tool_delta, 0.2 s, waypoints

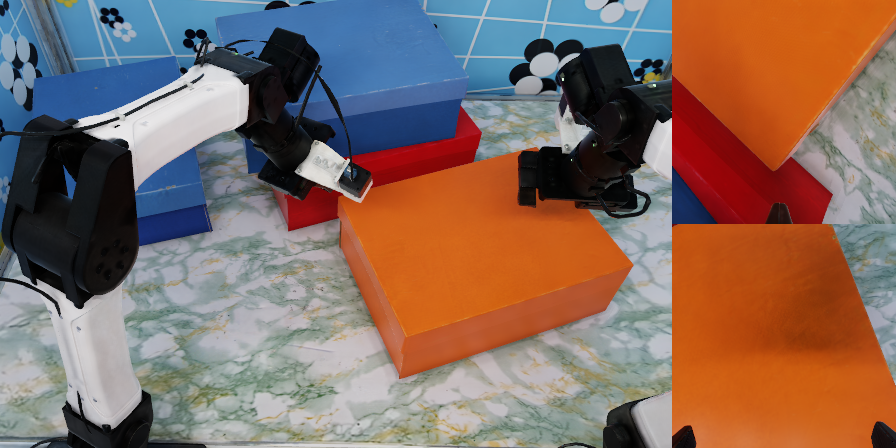R 290 601 556, -1 92 40, 100 3 -5, 90. L -17 633 613, 43 88 19, -52 41 -75, 0. Camera 791, 0 76 65, 100 0 0

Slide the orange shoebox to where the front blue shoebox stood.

R540544523494488549499 L504495488503500501500
